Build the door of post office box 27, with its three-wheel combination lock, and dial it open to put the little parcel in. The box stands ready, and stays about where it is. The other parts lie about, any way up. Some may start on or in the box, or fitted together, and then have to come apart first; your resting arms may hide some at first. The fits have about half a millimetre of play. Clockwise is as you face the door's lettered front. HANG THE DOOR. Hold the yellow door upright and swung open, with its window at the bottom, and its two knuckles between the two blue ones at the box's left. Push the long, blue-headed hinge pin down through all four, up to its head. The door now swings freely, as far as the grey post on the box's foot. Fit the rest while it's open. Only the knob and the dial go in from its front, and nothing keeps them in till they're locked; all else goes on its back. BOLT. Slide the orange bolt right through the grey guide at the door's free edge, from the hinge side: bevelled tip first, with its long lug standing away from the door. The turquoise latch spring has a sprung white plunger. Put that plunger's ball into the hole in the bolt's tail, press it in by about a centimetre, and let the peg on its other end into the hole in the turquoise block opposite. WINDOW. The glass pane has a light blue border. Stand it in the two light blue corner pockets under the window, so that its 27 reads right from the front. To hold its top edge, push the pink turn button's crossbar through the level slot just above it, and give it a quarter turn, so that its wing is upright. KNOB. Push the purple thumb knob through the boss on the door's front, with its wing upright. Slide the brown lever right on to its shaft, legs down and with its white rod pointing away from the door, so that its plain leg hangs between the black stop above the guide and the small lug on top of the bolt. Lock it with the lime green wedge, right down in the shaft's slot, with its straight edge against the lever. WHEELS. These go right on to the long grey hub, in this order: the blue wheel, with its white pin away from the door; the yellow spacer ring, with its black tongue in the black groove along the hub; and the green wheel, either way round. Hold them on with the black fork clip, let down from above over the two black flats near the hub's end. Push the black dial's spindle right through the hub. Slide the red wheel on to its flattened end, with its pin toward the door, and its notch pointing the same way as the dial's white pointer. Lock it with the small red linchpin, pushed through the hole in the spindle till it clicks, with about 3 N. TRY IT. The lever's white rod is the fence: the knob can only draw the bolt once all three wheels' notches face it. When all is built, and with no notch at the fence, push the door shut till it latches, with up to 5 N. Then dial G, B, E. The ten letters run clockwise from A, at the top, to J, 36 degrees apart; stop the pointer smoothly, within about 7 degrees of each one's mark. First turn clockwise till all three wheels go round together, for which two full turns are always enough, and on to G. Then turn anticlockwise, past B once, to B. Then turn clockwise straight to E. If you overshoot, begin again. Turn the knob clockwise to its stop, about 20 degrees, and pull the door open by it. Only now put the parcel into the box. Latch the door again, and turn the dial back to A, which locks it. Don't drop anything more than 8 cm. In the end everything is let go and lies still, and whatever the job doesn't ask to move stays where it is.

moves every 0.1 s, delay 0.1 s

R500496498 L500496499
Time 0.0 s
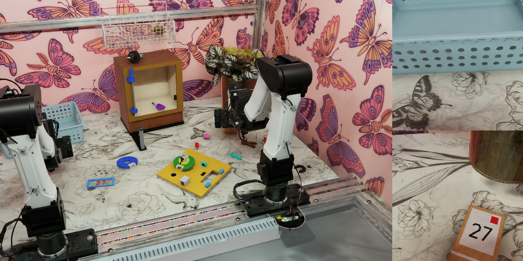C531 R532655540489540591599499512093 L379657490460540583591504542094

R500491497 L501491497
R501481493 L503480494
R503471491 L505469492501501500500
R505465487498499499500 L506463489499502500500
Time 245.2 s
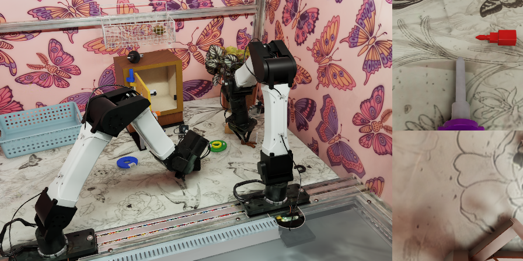C531 R545675528519597516565500424021 L491677502498548588600500503027

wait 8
R500497499 L500496500
R500493499 L500491500
R497485499501499502490 L498479497501500502490
R493477499502497504490 L497467494502501505490
R487470498503495508490 L492454490503502509490
R482466498504494511490 L487444488505502512490
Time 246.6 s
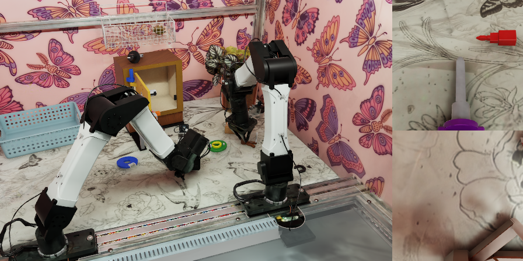C531 R544674528517597516565501424021 L490675501497549587600502502028

R481468499504494511490 L486448487505501513490
R478473498504492513490 L483452484505501516490
R475475497504491515490 L479457482505502519490
R474476497505490516490 L477460481504502521490
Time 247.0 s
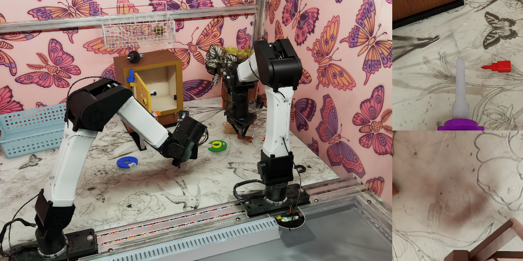C531 R540667527507598520569510428021 L487660498495544590599512500028

R472476496505490517490 L477455481505502521490
R470477496505489518490 L478452482506502521490
R471478498506490517490 L478456482506501520490
R470476499507489518490 L477456482506501520490
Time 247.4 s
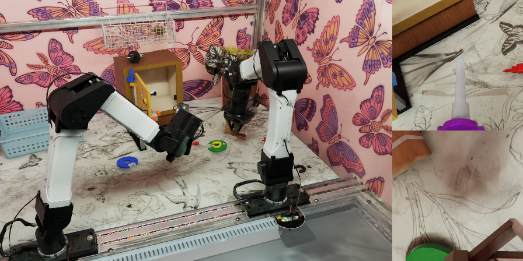C531 R533662525489597523572523435021 L481647493490538592595531497028

R469474499508489519490 L476456481506501521490
R471475500508489518490 L478461483505501519490
R470474500508489519490 L478458482505501519490
R467473500509488520490 L478457482505502520490
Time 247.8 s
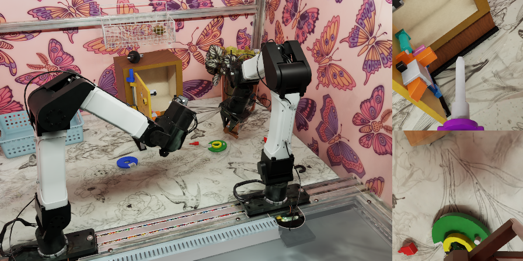C531 R528659524475594525573535441021 L476638489487532594589545497028

R470474500508489518490 L480463483505501518490
R466471499509488520490 L480463483505501518490
R462468499510486523490 L480464484505501518490
R459465497511485525490 L481469485504501516490
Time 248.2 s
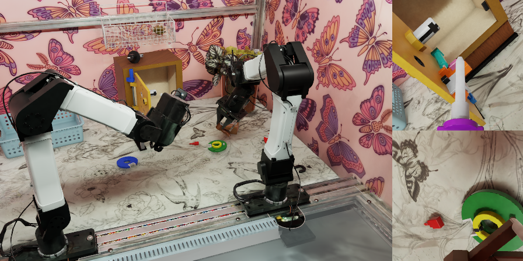C531 R520655523457586526571550450021 L471626485485525596579561496028

R456463497511484527490 L484472487504500513490
R455460497512483528490 L489481491503499508490
R455459497512483528490 L493489494502499505490
R455458496513483528490 L495493495
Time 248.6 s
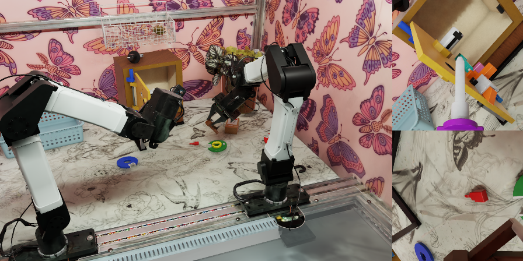C531 R511650521439575524564565460021 L468621483484521596573568497027

R455456495513483529490 L496493495
R456455495513483529490 L496493495
R457454495513483530490 L496494496
R458454495513484530490 L496494496
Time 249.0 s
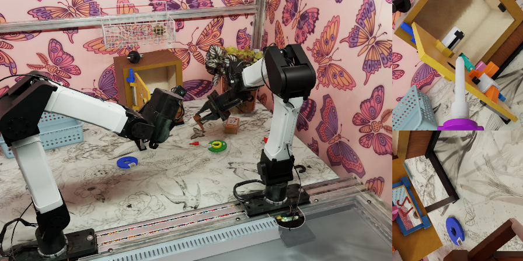C531 R500644520421558520552581473021 L468621483483521596572569497027

R459456494512483529490 L497495498
R460458494511483528490 L499497499
R462458494511484527490
R465459493511484526490
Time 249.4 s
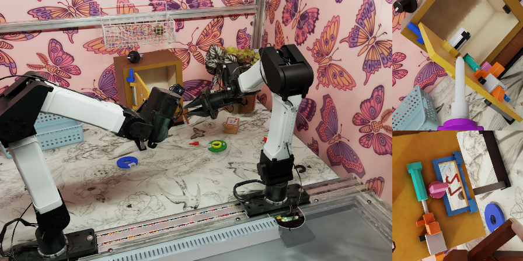C531 R489637518407534512532594486021 L467619482483520596572569499027

R468459492511485525490
R471460492511486524490
R474461491511486522490
R478463491510488520490
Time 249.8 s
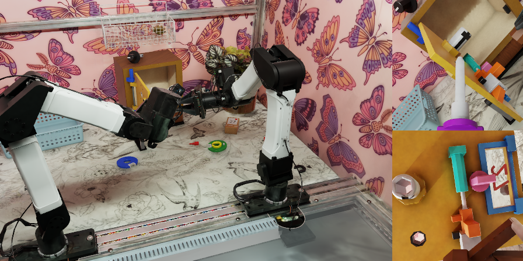C531 R481632517402517504517598492021 L467619482483520596572569499028

R482464491510489518490
R487468491509491514490
R490473491509492511490
R494477493507494508490
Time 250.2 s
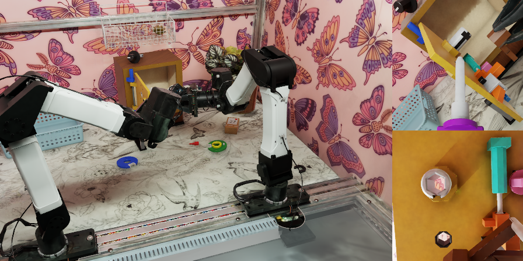C531 R476627516400503497503600498021 L467619482483520596572569499028

R496482494506495506490
R494485495505496505490
R492487494505497504490
R487488493505497503490
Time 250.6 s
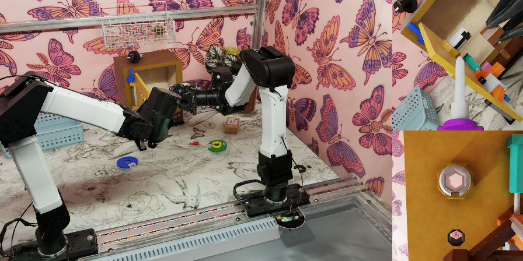C531 R475625516400500496500600499021 L467619482483520596572569499028

R485487493505497503490
R488488495505498503490
R489487498505499503490
R489486499505500503490
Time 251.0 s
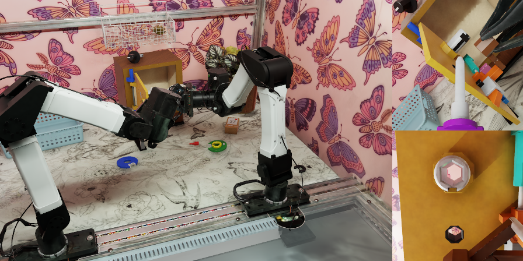C531 R473626513400500493500600499021 L467619482483520596572569499028

R488486499505499503490
R489486499505499503490
R488486499505499503490
R486485498505499503490
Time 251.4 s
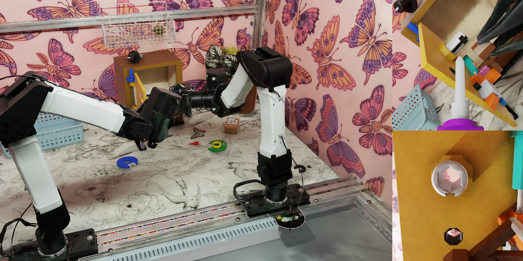C531 R471626513400500494500600499021 L467619482483520596572569499028

R487485497505498503490
R487485496505497504490
R488485496506497504490
R488484495506497504490
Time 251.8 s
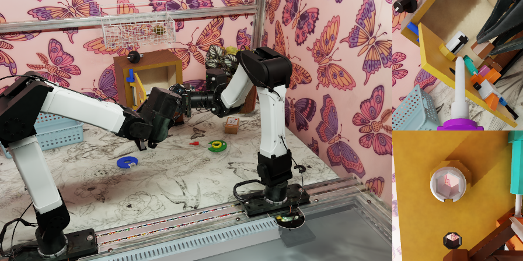C531 R471626514400501496501600499021 L467619482483520596572569499028

R488484494506496504490
R488483494506496504490
R488483493506496504490
R488483493506496504490
R492485495505496503490
R495486497505497503490
R501489499504497502490
R505491502503498502490
R507492503503499502490
R508494502502499501490
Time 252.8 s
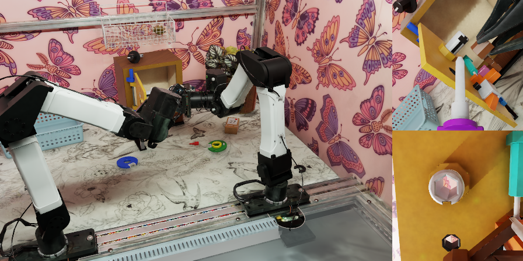C531 R471626514400501497501600498021 L467619482483520596572569499028

R509495501
R509496500
R508495499502498501490
R507494499502498501490
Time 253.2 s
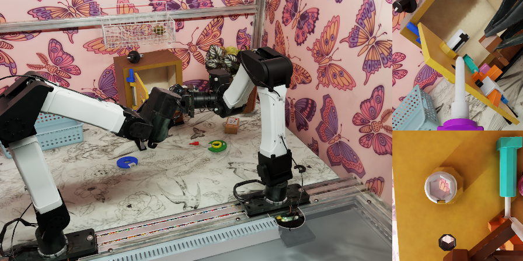C531 R475628516400501498501600497021 L467619482483520596572569499028

R506494499502498501490
R507494499503498501490
R505493498503498501490
R503492497503498501490
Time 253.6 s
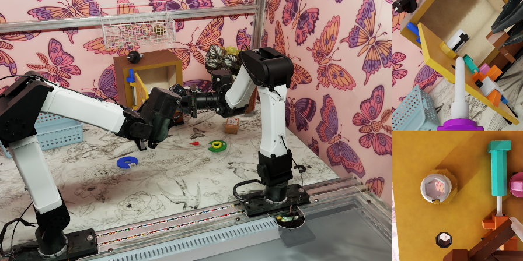C531 R476629517400502499502600495021 L467619482483520596572569499028

R501490496504497501490
R500489496504497502490
R500488496505497502490
R500487497505497502490
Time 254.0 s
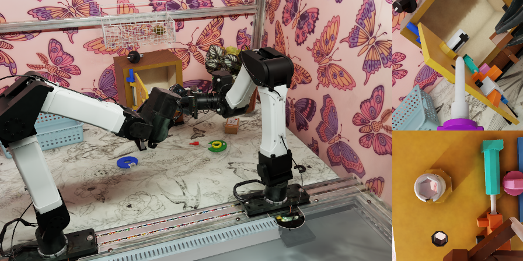C531 R477630517400503499503600494021 L467619482483520596572569499028

R500488498505498502490
R500488499504499502490
R500490500504499502490
R500492501503500502490
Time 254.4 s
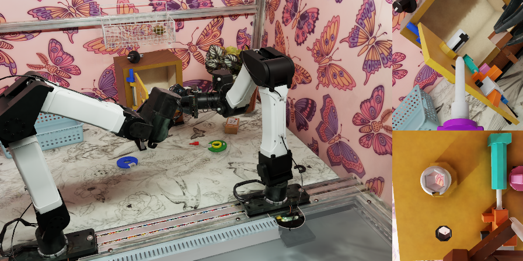C531 R477628515400502497502600497021 L467619482483520596572569499028

R499495502
R499495502
R499497502
hold
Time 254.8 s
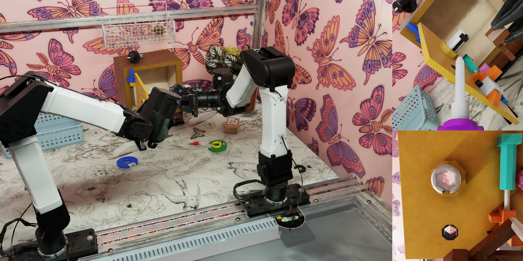C531 R477627516400501496501600499021 L467619482483520596572569499028

hold
hold
hold
hold
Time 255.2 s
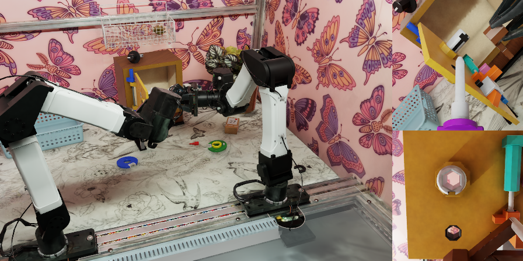C531 R477626516400500496500600500021 L467619482483520596572569499028

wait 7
R500499500
R500497500
R499494500500499500490
R499491500
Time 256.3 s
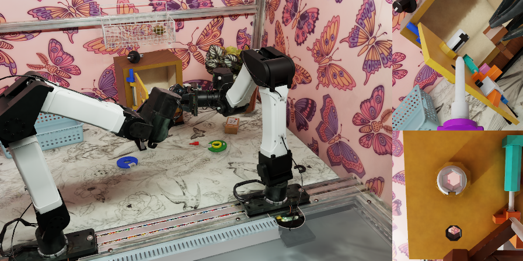C531 R477626516400500496500600499021 L467619482483520596572569499028

R499489499500498500490
R500489498
R499488497501497500490
R497487495502495500490
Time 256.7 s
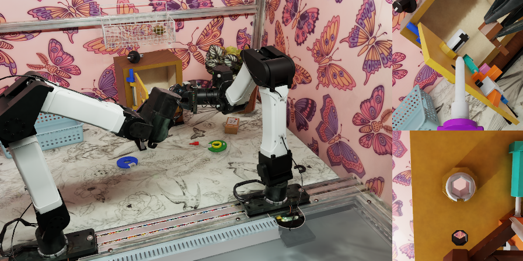C531 R476624517400500496500600500021 L467619482483520596572569499028

R497489494503494500490
R498494494504494501490
R499499494504494501490
R499503495503495501490
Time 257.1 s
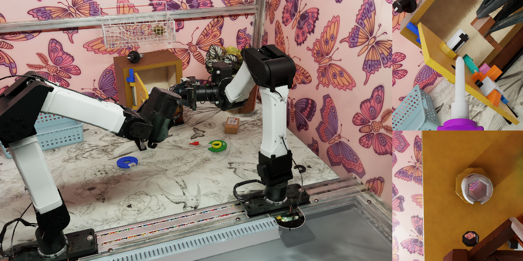C531 R476621517400499493499600502021 L467619482483520596572569499028

R498506497503496501490
R496506497502497500490
R495504497
R493501495
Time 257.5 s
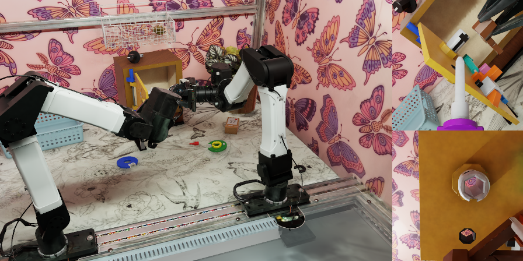C531 R475622516400499491499600503021 L467619482483520596572569499028

R491502495
R491503496
R491503497
R491503498
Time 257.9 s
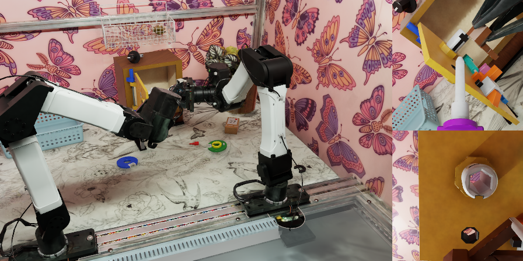C531 R473622514401499488498600504021 L467619482483520596572569499028

R492503499
R491503499
R491504499
R492504499
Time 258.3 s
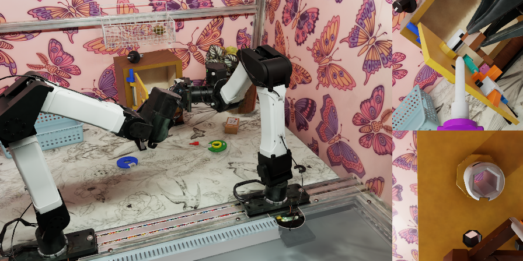C531 R471622513401499487498600504021 L467619482483520596572569499028

R492504500
R492504500
R494504501
R496504501
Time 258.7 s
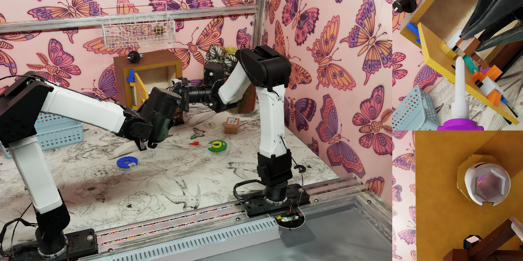C531 R469622513401499487498600504021 L467619482483520596572569499028

R498504502
R498504502
R498504502
R498504501
R498504501
R499503500
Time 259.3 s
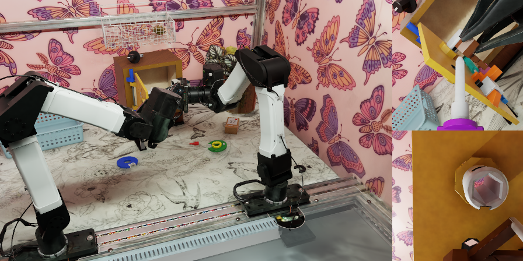C531 R468622513401499488498600504021 L467619482483520596572569499028

R499502500
hold
hold
hold
